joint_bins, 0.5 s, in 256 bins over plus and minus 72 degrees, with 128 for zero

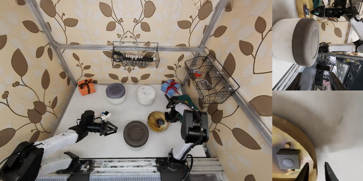R joints -8 98 58 -48 0 -2, 287 -345 35, 3 0 -100, -11 -99 0, 28. L joints -25 68 22 12 63 -57, 174 59 159, -4 -97 -25, -3 -25 97, 47. Camera -117 -52 863, 66 -3 -75, -3 -100 2

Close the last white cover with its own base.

128 128 128 128 128 128 78 128 128 128 128 128 128 127
